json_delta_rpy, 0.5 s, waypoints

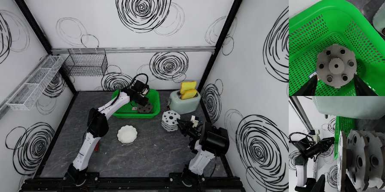R 309 -285 121, 72 69 -3, 1 -6 -100, 32. L 491 -49 124, 44 -32 -84, -58 -81 0, 64. Camera -148 -69 882, 67 1 -74, 0 -100 -1

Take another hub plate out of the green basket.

{"right": {"position": {"x": 2.0, "y": -3.4, "z": -12.3}, "rotation": {"roll": 1.9, "pitch": 3.6, "yaw": -1.4}, "grip": 0.36}, "left": {"position": {"x": 11.0, "y": -9.4, "z": -61.3}, "rotation": {"roll": 0.4, "pitch": 0.8, "yaw": -0.5}}}
